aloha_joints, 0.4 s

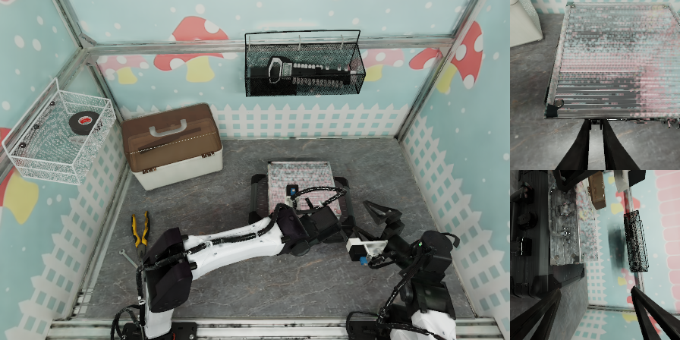R joints -12 24 16 -5 -43 -88, 245 -245 205, 85 50 -17, 24 -7 97, 91. L joints -68 109 94 -55 -37 -59, 259 -51 161, 66 -1 -75, -1 -100 0, 14. Camera -126 41 883, 62 0 -78, 0 -100 -1
[-1.188, 1.905, 1.634, -0.954, -0.652, -1.036, 0.16, -0.215, 0.427, 0.282, -0.083, -0.747, -1.544, 1.00]

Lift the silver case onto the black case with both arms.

[-1.232, 1.878, 1.446, -0.740, -0.791, -1.031, 0.00, -0.211, 0.427, 0.309, -0.132, -0.763, -1.574, 1.00]
